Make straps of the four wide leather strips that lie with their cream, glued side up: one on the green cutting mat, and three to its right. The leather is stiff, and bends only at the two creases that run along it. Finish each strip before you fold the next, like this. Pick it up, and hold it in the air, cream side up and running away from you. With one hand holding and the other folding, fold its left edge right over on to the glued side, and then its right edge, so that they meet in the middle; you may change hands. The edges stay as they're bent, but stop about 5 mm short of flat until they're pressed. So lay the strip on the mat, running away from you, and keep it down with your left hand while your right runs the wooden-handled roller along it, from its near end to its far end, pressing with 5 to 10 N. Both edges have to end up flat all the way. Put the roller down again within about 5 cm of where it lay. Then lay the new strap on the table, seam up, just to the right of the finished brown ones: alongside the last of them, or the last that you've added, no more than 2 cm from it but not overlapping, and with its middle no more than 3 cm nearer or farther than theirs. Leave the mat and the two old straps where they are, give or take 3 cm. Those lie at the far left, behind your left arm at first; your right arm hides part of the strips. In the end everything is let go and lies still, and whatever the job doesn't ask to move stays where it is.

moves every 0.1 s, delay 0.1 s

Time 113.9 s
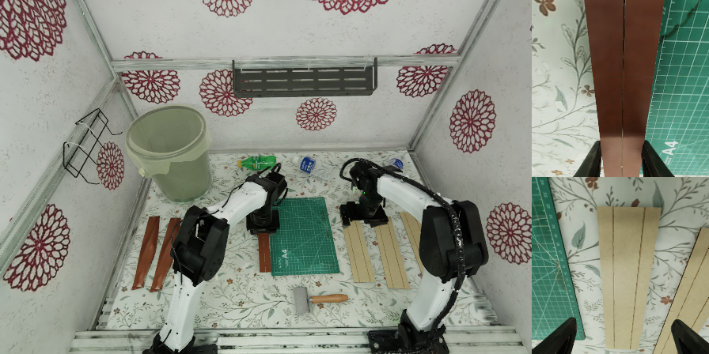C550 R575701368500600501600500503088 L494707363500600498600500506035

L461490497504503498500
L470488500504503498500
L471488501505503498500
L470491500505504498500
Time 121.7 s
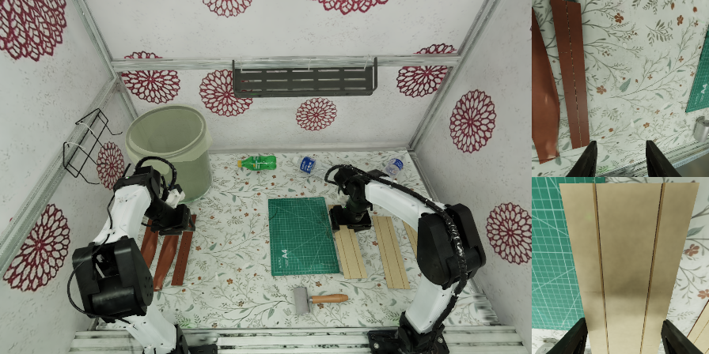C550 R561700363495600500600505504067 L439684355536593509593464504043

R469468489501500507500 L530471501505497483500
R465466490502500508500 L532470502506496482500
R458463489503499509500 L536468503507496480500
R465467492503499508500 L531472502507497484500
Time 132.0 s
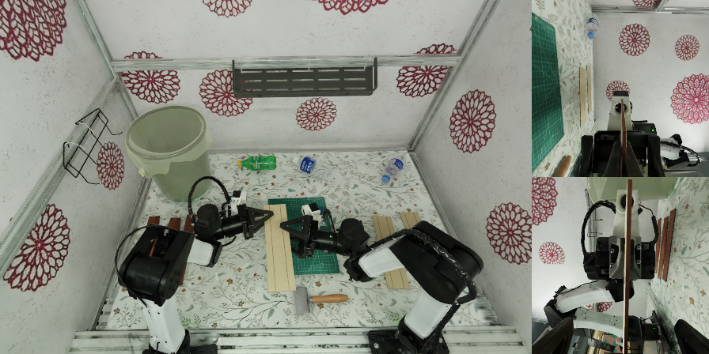C550 R509674347402499519499600501094 L503675363595499532499400500002

R500501500500500500460
R500501500500500500460
R500501500500500500460
R500500500500500500460
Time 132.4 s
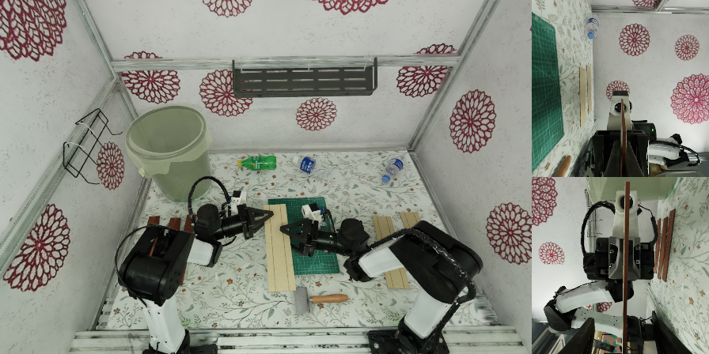C550 R509675348402499519499600501050 L503675363595499532499400500002

R500500500500500500460
R500500500500500500474
R500500500500500500492
hold
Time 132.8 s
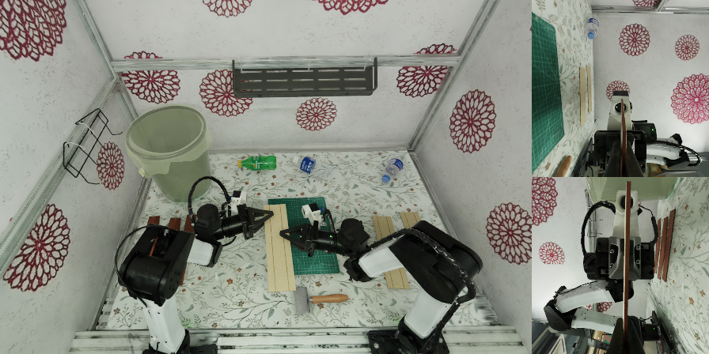C550 R509674348402499519499600501002 L503675363595499532499400500002

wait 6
L493500505500498500522
L485500509501495500522
L473502510501495500516
L467504506501496500500
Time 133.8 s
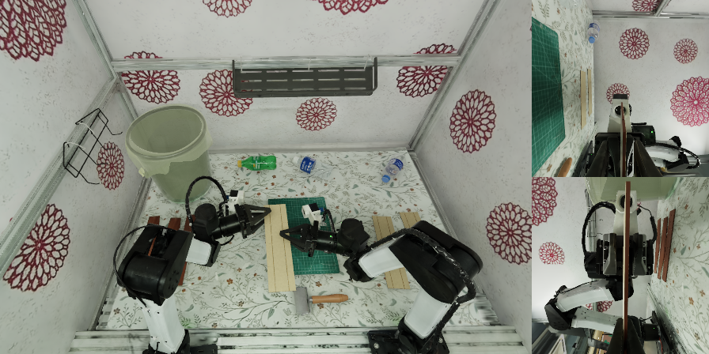C550 R509675348402499519499600501002 L500675366594499535499400500023

L476515501
L490524496
L501521493500504501500
L509512492502504500500
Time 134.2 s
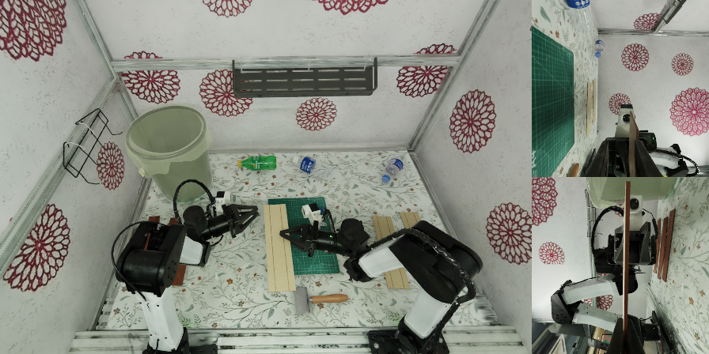C550 R509675348402499519499600501002 L491681369591500541499400502023

L515502494504504500500
L517496495504504500500
L518492497503503500500
L513484499503502500500
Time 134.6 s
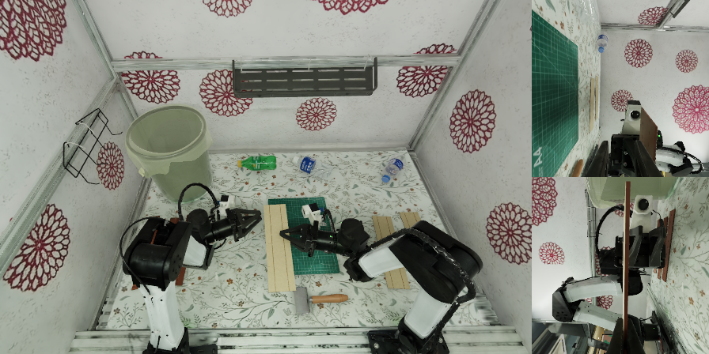C550 R509675348402499519499600501002 L494683367592500539499400502023

L509479500503501500500
L507476501503501500500
L507476500503501500500
L507483500
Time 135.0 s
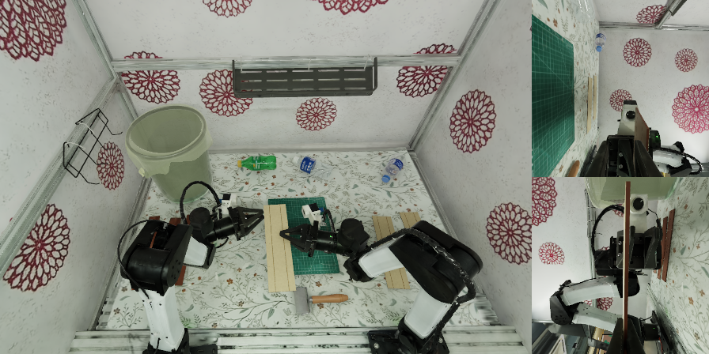C550 R509675348402499519499600501002 L496680367592500539499400501023

L507489499
L506491499
L506490499503502500500
L506490499503502500500
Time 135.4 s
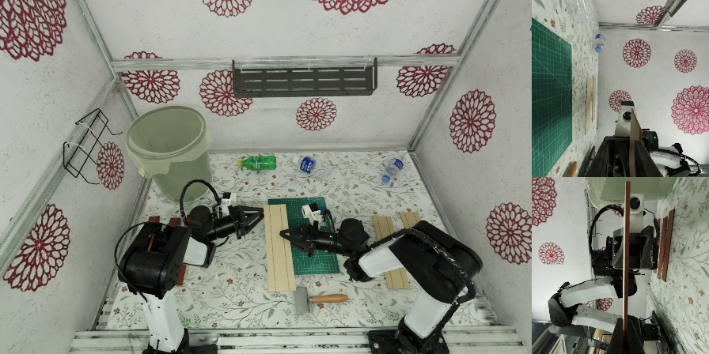C550 R509675348402499519499600501002 L496679367592500539499400502023

L506489499503502500500
L505489499504502500500
L504490499504502500500
L504492498504502500500
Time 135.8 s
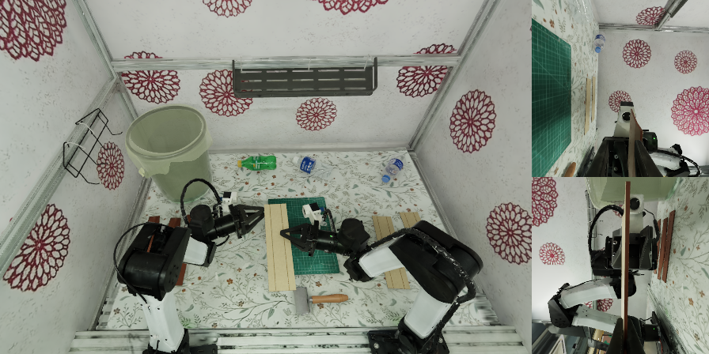C550 R510674348402499520499600501002 L497678368592500539499400502023

L503496498
hold
hold
hold
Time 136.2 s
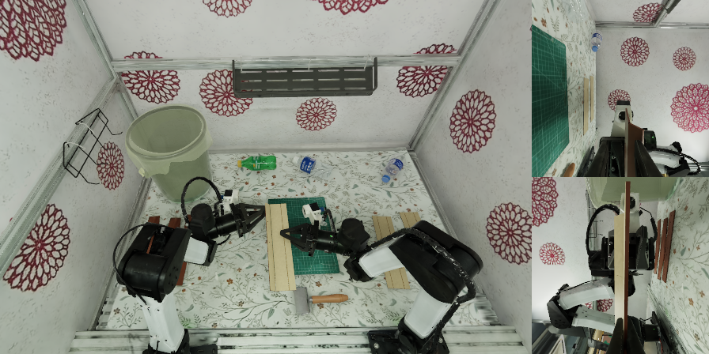C550 R510674348402499520499600501002 L498677368592499538499400500023

L503502497
L506504496500502500500
L509504494500503500500
L510505493500503500500
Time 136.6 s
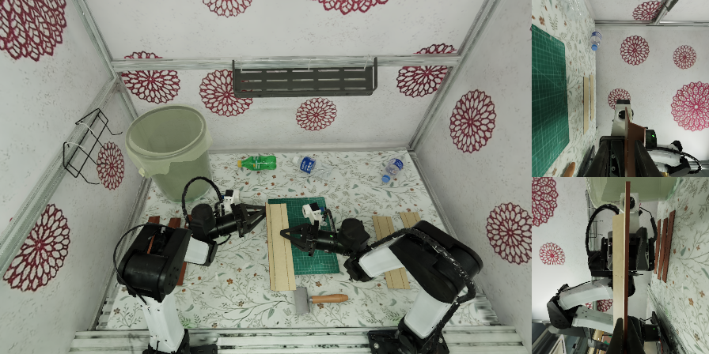C550 R510674348402499520499600501002 L498676367593499537499400499023

L507505495
L507505495499503500500
L508505494499503500500
L508505494498503500500
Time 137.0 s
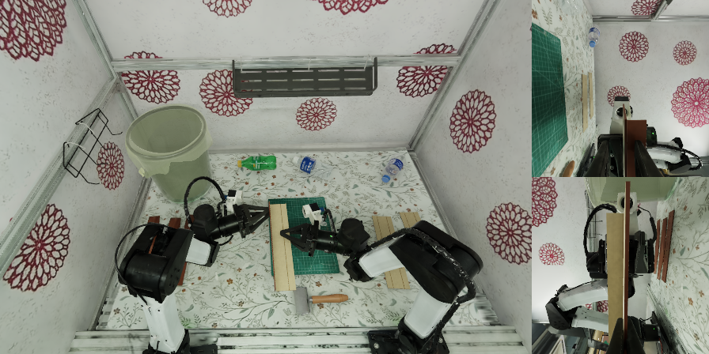C550 R510675348402499520499600501002 L500676366594498535499400498023

L509506493498503500500
L509507493498503500500
R500497500 L507507495498502500500
R500497500 L504507497497501500500
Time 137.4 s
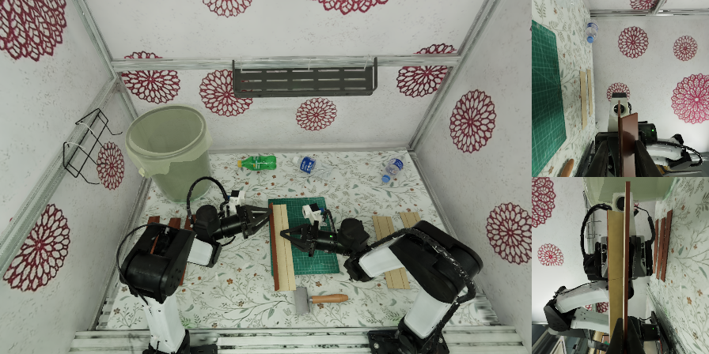C550 R510675348402500520500600500002 L503675364594498533499400497023

R500497500 L502508499496501500500
R500497500 L500509499496500501500
R500497500 L500509500496500501500
R500498500 L500509500496500501500
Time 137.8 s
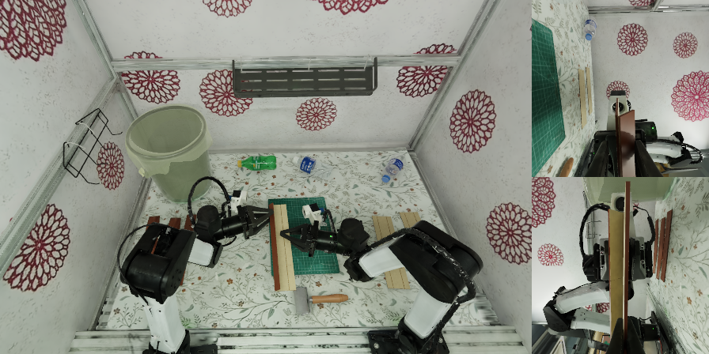C550 R510675348402500520500600500002 L503675364595497532499400496023

R500497500 L500509500496500501500
R500497500 L500509500496500500500
R500498500 L500509500496500500500
R500498500 L500508500496500500500
R500498500 L500506500
R500498500 L500504500
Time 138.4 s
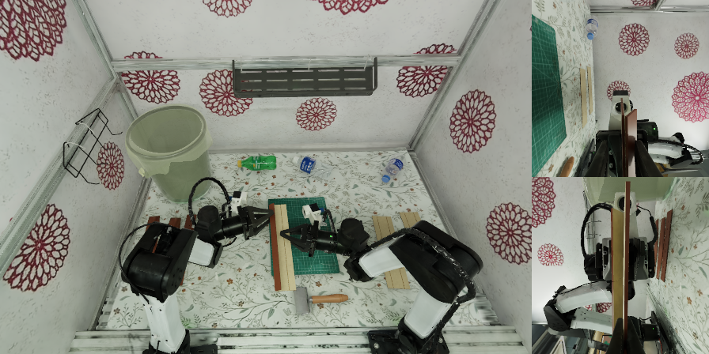C550 R510675348402500520500600500002 L504676364595498532499400498023

R500498500 L499504500
R500498500 L499503500
R500498499
R500498499
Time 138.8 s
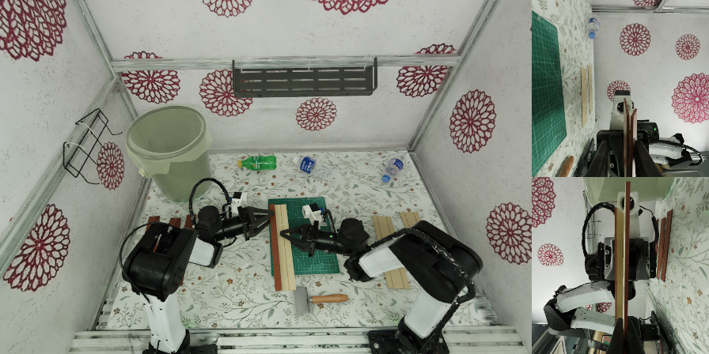C550 R510675348402500520500600500002 L504677363595499531499400499023

R500498500
R500498500
hold
hold
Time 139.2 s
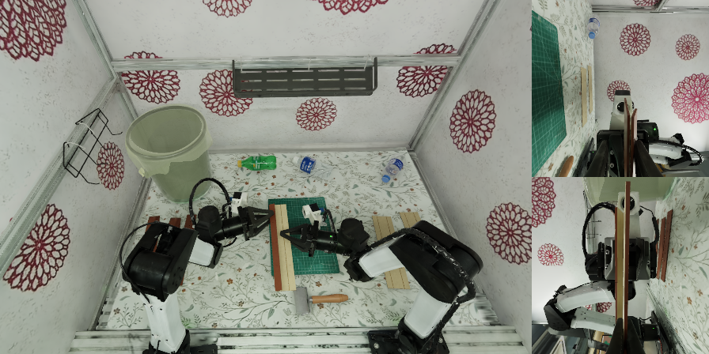C550 R510675348402500520500600500002 L504677363595499531499400500023

hold
hold
L498496500500499501477
L497491501500499501477
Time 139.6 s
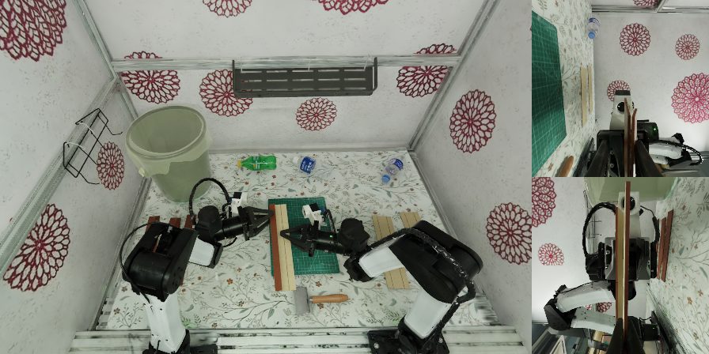C550 R510676348402501520500600499002 L504677363595498531498400499008

R500495501 L498493501499499501493
R499494501 L498492501
R499495501 L498493501
R499495501 L498493501
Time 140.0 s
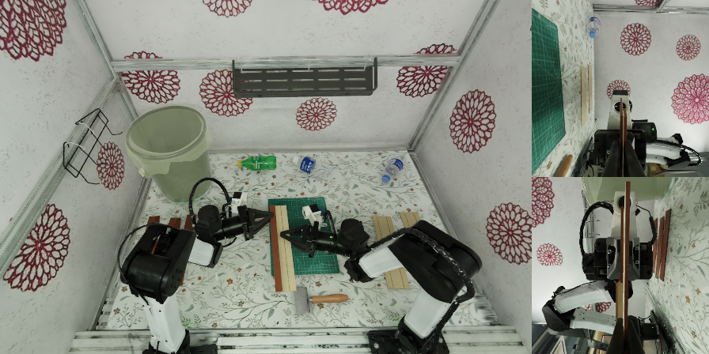C550 R510676348402500519500600499002 L504677363595499531499400501004

R500496501 L498493501
R500496501 L498493501
R500496501 L499494501
R499497501 L499495502
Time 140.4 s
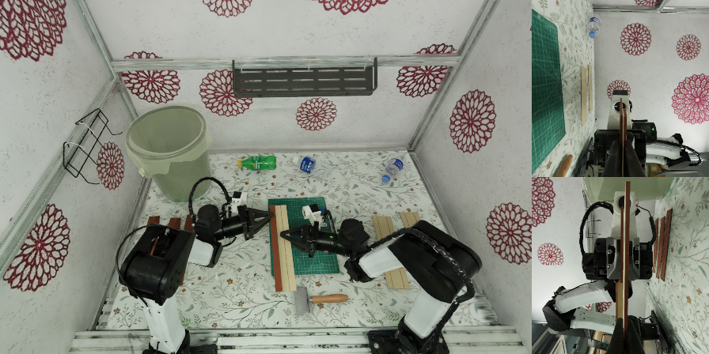C550 R510675348402499519499600500002 L504676363595500531500400500004

R499498501 L499496502
L499497502
L499497502
L500498501
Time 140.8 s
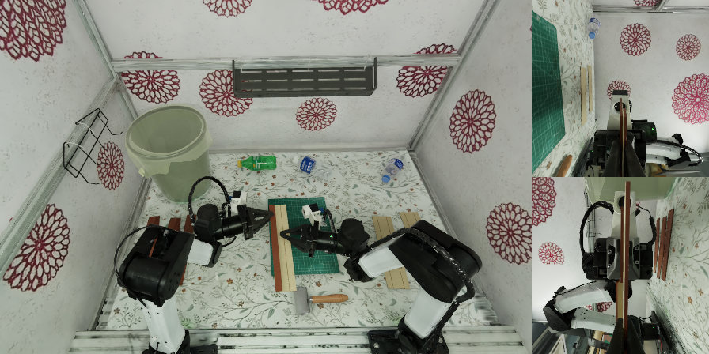C550 R510675348402499519499600501002 L503675363595500532500400500004

L500498501
L500498501
L500498501
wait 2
R500499500500500496540
R500497499499499491540 L500499501501500501497
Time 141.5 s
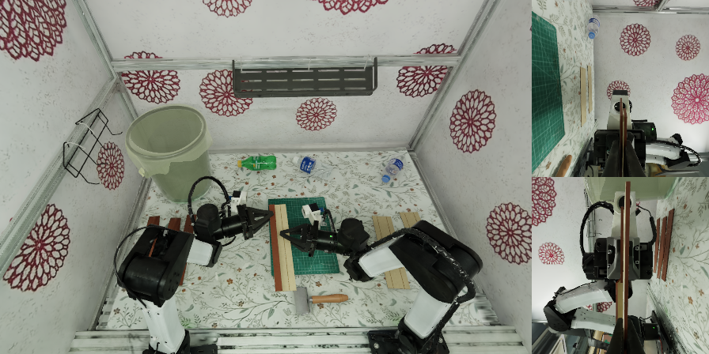C550 R510674348402499519499600501015 L503675363595500532500400500004

R500500497498498483540 L500499500501500503497
R500514495493497475536 L500499500501500504497
R500520493492496470528 L500503500500500506497
R500528492490496466511 L500505499499500507497
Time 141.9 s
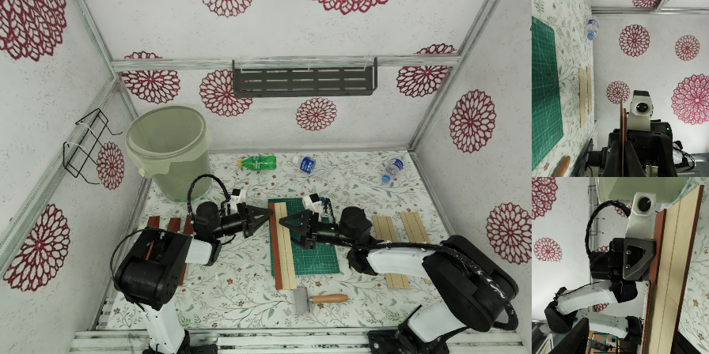C550 R509665348402506518508599507070 L503673364595500532500400499004

R500534489489496464500 L501508498499500507497
R501535487489496464500 L501510498498500508497
R503534486490496464500 L501511498498500508497
R504532484490495465500 L501510498499501508497
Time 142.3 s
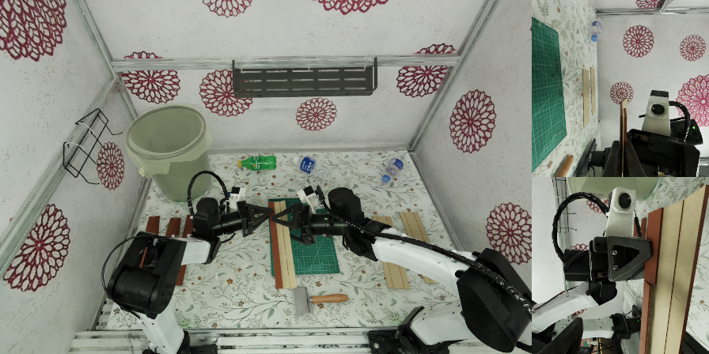C550 R507664348407533516534594504076 L503672364594505533505400499004

R504530485491495466500 L501510498499501507497
R503531486490495467500 L501512498499500508497
R504531486490495470500 L501514498498500508497
R504528486490495472500 L501513498499500508497
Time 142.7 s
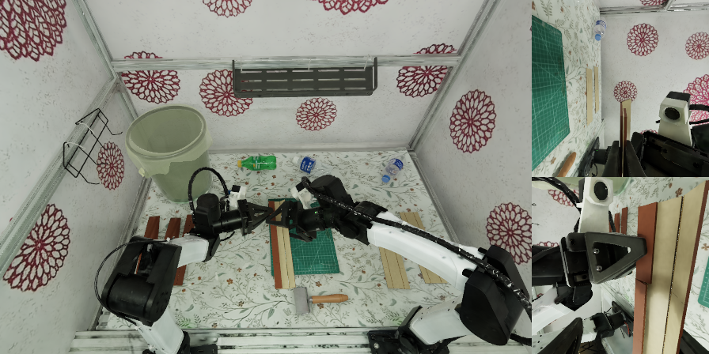C550 R505665348419557513558581504076 L503671364594509532510400500004

R505524487491496474500 L501512499499500507497
R505522488491496476500 L501511499500500506497
R505521488492496478500 L501511499500499506497
R504520488492496479500 L502510499500499506497
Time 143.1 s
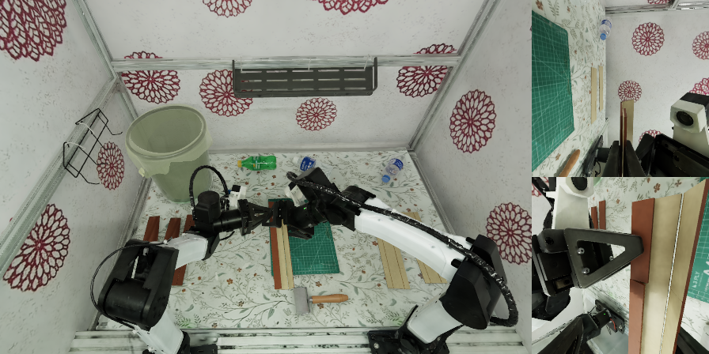C550 R504666347434574510575566503076 L503672364594514532514401501004

R503519488493496481500 L502509500500499506497
R503518488493496482500 L501507500500500505497
R502517488493496484500 L502505500500500504497
R502519488492496484500 L503501499500501503497
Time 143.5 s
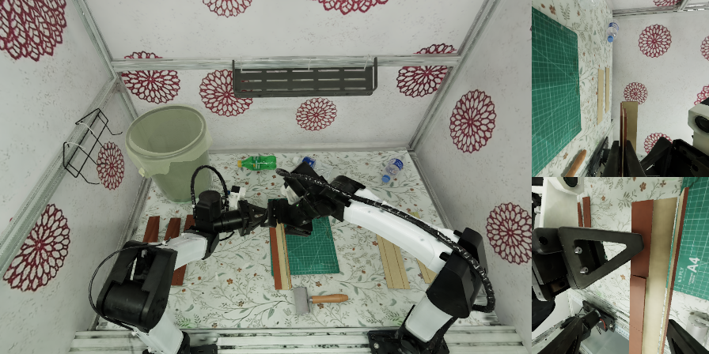C550 R504665348442581509581558505076 L502675364593519533519402502004

R506527487491497481500 L504496499
R511536487489498478500 L503492500502501501497
R517539486489498475500 L502492500502501501497
R521539487489498473500 L501493499502501502497
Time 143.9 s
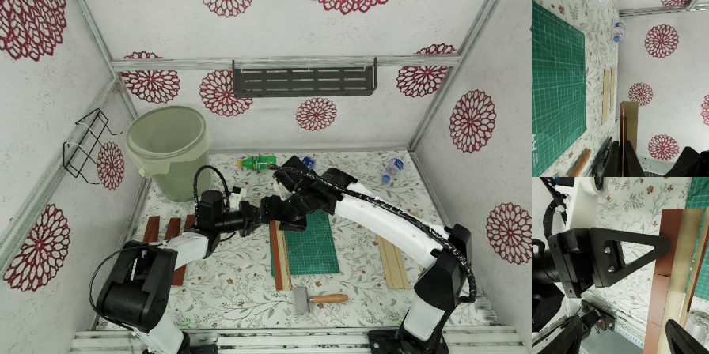C550 R500663348446584509584553508076 L502676364592522533522403503004

R522536487489499476500 L501495499
R523535487489498476500
R525535486489498475500 L500501500499500502497
R522533486490498478500
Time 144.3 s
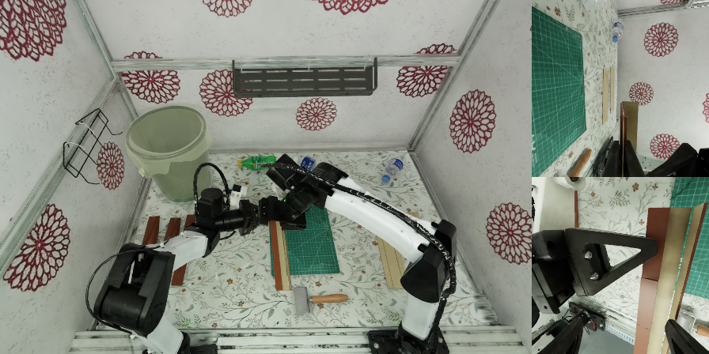C550 R502664349457590507590543509076 L503675364592523533524403501004

R520533485490499481500
R519531484490499483500
R516529486490500485500
R514528487490500487500
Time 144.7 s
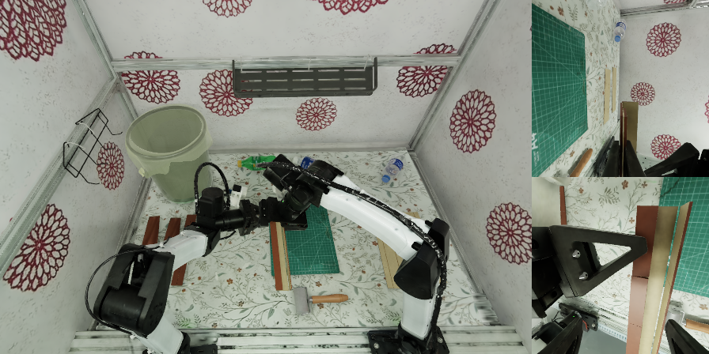C550 R504666348463593507593536509076 L503675364591524533525403502004

R514529487490500487500
R513525488491500489500
R511518489493500491500
R509510491495500494500
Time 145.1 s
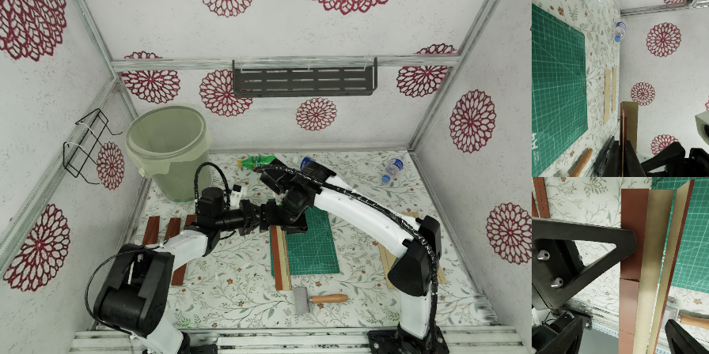C550 R505671347470595501595530508076 L503675364591524533525403502004

R507505494497500496500
R504503497
R502502499
hold
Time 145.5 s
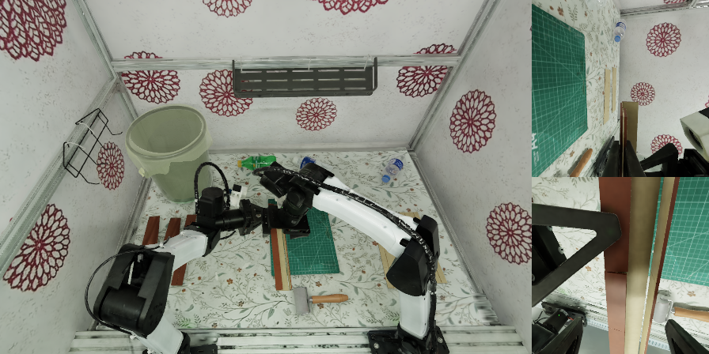C550 R507672345474596498596526507076 L503675364591524533525403502004

hold
hold
hold
R499501501501500501460
R498502501501500501460
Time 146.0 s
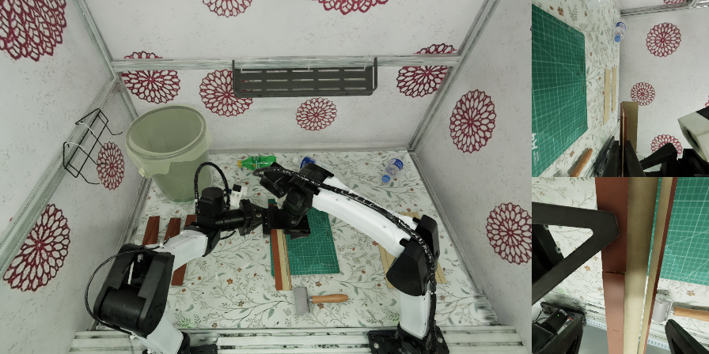C550 R507673344474597498596526507067 L503675364591524533525403502004

R498501501501500501465
R497497502501500502485
R496497502501500502492
R493496502501500504500 L501498499
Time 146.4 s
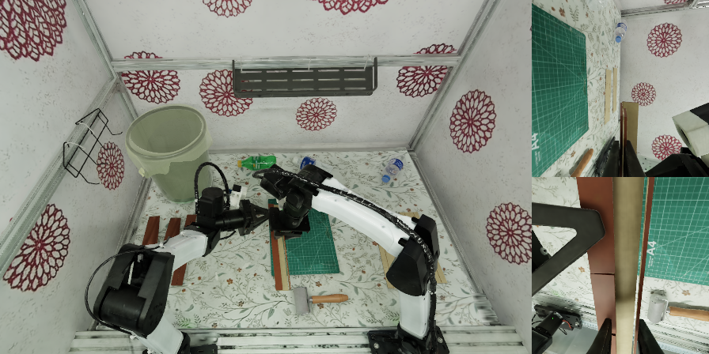C550 R509674344477597498597523506023 L502675364591525533526403502004

R493496502501500504500 L501498499
R493496502501500504500
R493496501501500504500
R493496501501500504500 L500498499
R493496501501500504500
R493496501501500504500
R493496501501500504500
R499495502501499504500
R504495502501499503500
R505495502500500503500
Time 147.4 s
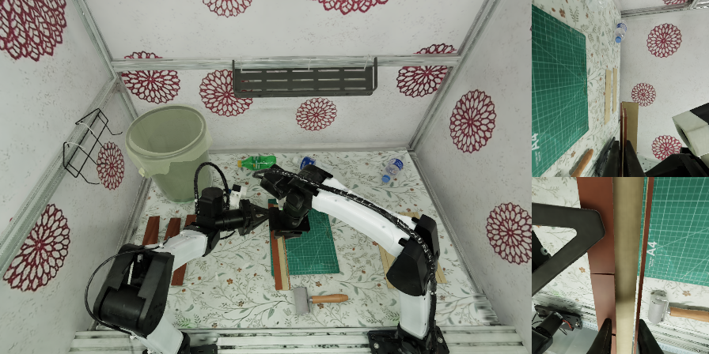C550 R509674345476597498597524506023 L502675364591525533526403501004

R505494501
R503494500
R502495500
R500495500
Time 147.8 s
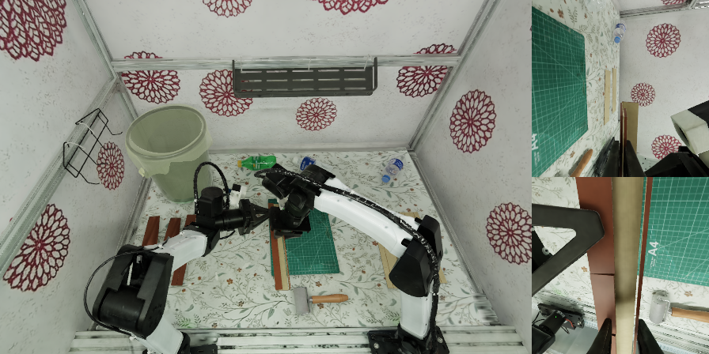C550 R509674345475597498596526506023 L502674364591524533525403501004

R499496500
R498496501
R497497501
R496498501
R495499501 L501502499
R494500501 L501502499
R494501501 L501502499
R493502501 L501502500
R493502501 L501502500
R493502501 L501502499
R493502501 L501502500
R493502501 L501502500
R493502501
R493502501
R493502501
R493502501
R495499501501499501533
R497496501501499501533
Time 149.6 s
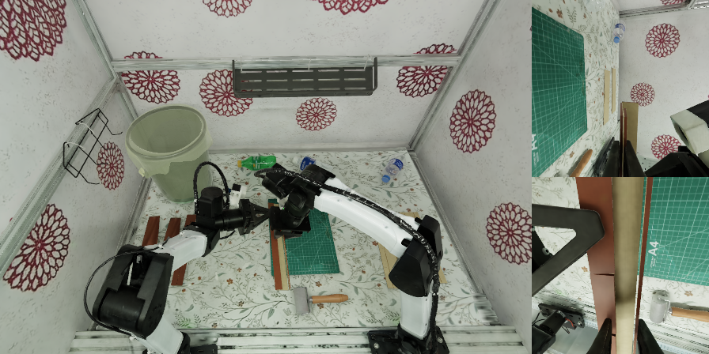C550 R508673345474596499596527506031 L503674364591524533525403501004

R502497500500500499517 L499503501
R508499500499501496500 L496504503
R508499500499501496500 L496505503
R508499500499501496500 L496505503
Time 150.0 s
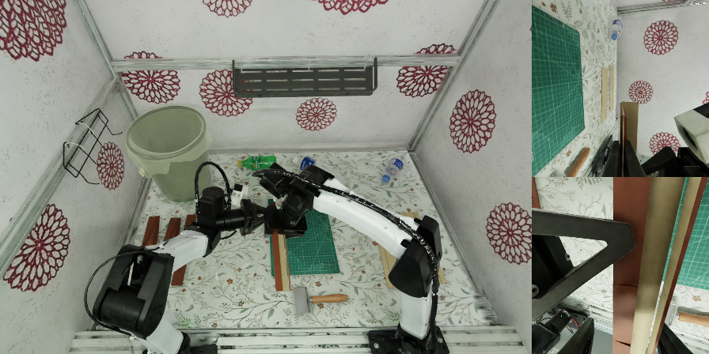C550 R505673345471596500595529508056 L504673363592523532524403501004

R509499500499501496500 L497505502
R509499499499501496500 L497505502
R509500499499501496500 L498504501
R508500499499501497500 L499504501
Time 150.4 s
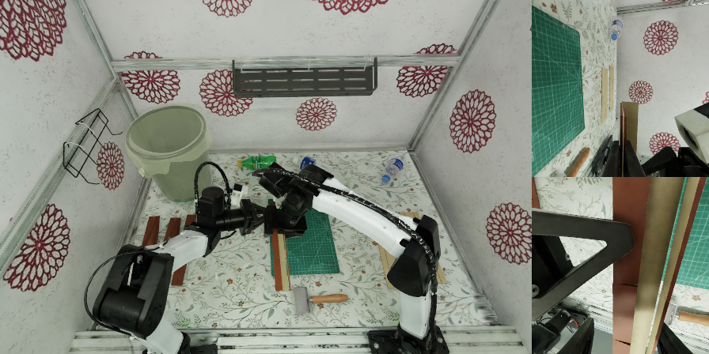C550 R505672345471596499595529508056 L503673363592523532524403501004

R508502499499501497500 L499504501
R508503498499500497500 L499502502
R507503498499500497500 L499501501
R505502498
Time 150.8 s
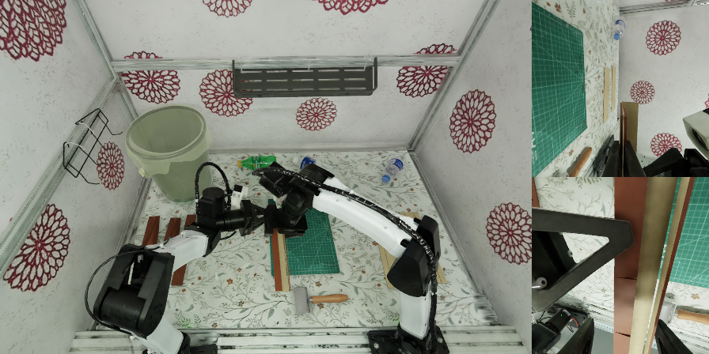C550 R506672345472596499596528508056 L503674363592524532525403501004

R504502499
R503502500
R502501501
hold
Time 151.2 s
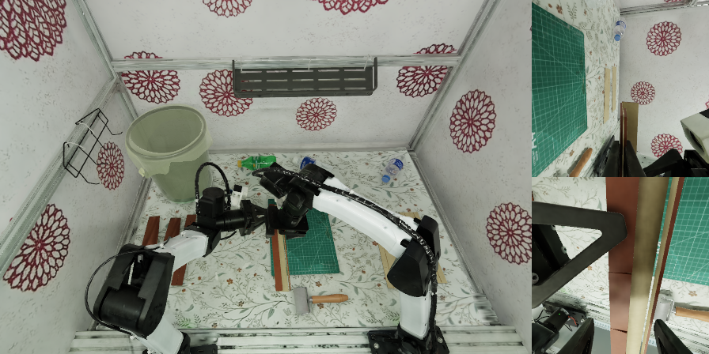C550 R507672344473596498596527507056 L503675363592524532525403502004

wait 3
R501501500500500500480
R502501500500500500480
R500500500500500500490
R497498501
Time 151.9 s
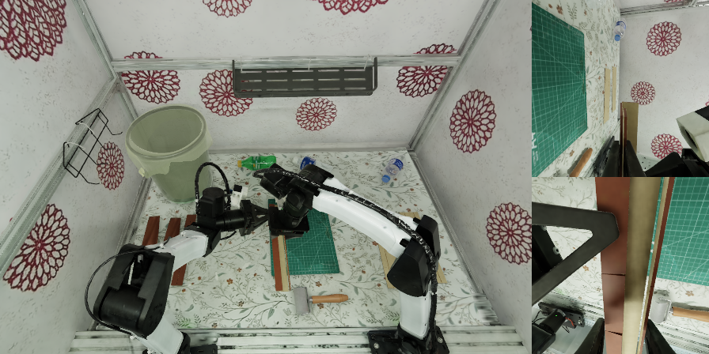C550 R508673344475597498596525507036 L503675363592524532525403502004

R495497500
R494497500
R493498500
R492499500
R491500500
R491500501
R491501501
R491501501
R491500501
R492500501
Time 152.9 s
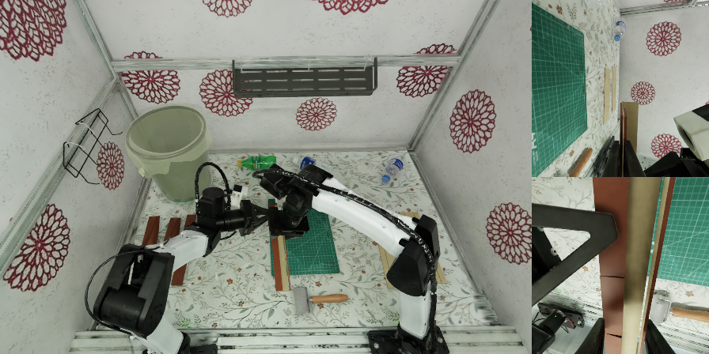C550 R508674344475597498596525507036 L503675363592524532525403501004

R492500501
R492500501
R492500501
R492500501
R493499500
R494498500
